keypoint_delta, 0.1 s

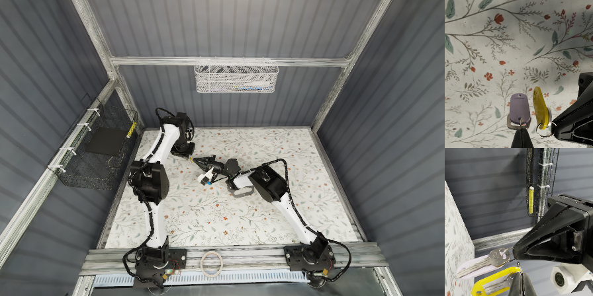R -127 744 521, -95 -27 18, 28 -96 2, 2. L -169 728 528, 8 100 6, 98 -6 -18, 2. Camera 876, 1 78 63, 100 -1 0

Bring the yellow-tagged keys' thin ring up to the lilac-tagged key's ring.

R496506501502494504500503503 L500500500496500500504500499
